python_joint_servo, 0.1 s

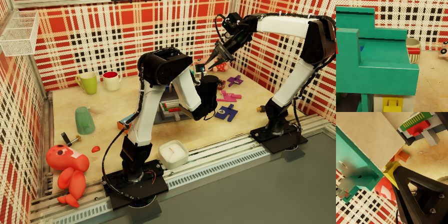R joints 16 73 69 -57 -42 76, 250 -115 246, 16 74 -65, -70 -38 -60, 17. L joints -75 110 44 66 -67 -1, 256 -45 175, 99 -15 -1, -15 -99 3, 11. Camera -517 394 640, 75 -32 -58, -39 -92 0
right.servo_j([0.278, 1.278, 1.209, -1.002, -0.735, 1.324])
right.gripper.move(0.017)
left.servo_j([-1.307, 1.919, 0.767, 1.154, -1.175, -0.025])
left.gripper.move(0.011)

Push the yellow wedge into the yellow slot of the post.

right.gripper.move(0.016)
left.servo_j([-1.274, 1.926, 0.785, 1.147, -1.154, -0.013])
left.gripper.move(0.000)
